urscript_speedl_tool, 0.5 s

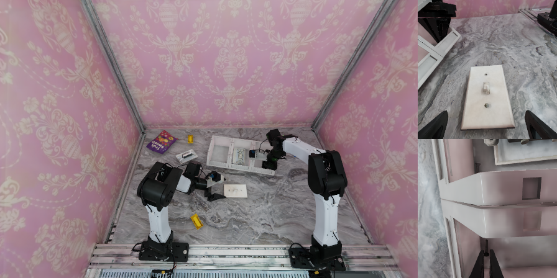R 273 860 536, -23 97 7, 24 -1 97, 5. L 47 843 409, 94 35 -1, -4 6 -100, 86. Camera 897, -2 76 65, 100 3 0

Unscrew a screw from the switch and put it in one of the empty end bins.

speedl(in_tool([0.000, 0.000, -0.001, 0.00, 0.00, -0.02]), a=5) # right
rq_move(200) # right
speedl(in_tool([0.000, 0.000, 0.000, 0.00, 0.00, 0.00]), a=5) # left
rq_move(16) # left
